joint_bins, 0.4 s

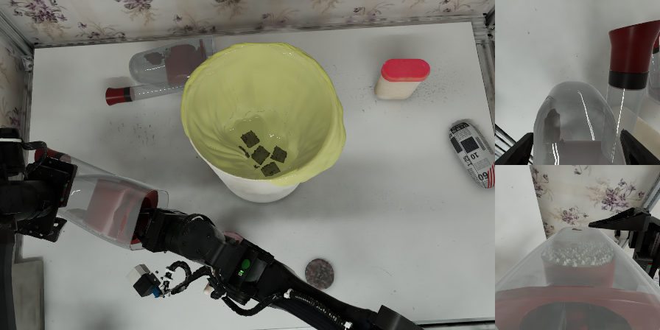R joints 60 114 80 22 -7 -103, 271 228 234, 37 91 -20, -12 26 96, 19. L joints 10 90 96 -83 5 -65, 304 342 244, 24 -5 -97, 93 -27 24, 81. Camera 152 -1 1013, 26 3 -97, 0 -100 -3

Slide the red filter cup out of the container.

126 95 91 131 126 128 0 126 129 129 126 130 127 105
